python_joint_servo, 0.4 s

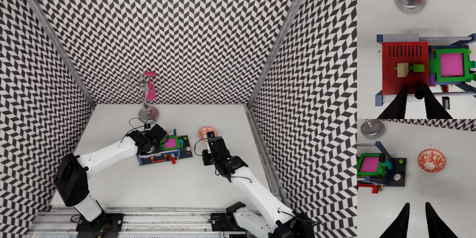R joints 24 60 42 -31 7 10, 279 -205 136, 63 14 -76, 19 -98 -2, 32. L joints -44 98 77 -50 -22 -49, 320 87 121, 46 6 -88, 16 -99 1, 30. Camera -107 -60 880, 63 0 -77, 0 -100 -1
right.servo_j([0.417, 1.042, 0.724, -0.547, 0.130, 0.180])
right.gripper.move(0.032)
left.servo_j([-0.765, 1.709, 1.341, -0.873, -0.386, -0.861])
left.gripper.move(0.030)

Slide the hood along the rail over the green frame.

right.servo_j([0.691, 1.245, 0.855, -0.558, 0.316, 0.447])
right.gripper.move(0.033)
left.servo_j([-0.802, 1.733, 1.416, -0.952, -0.408, -0.910])
left.gripper.move(0.029)
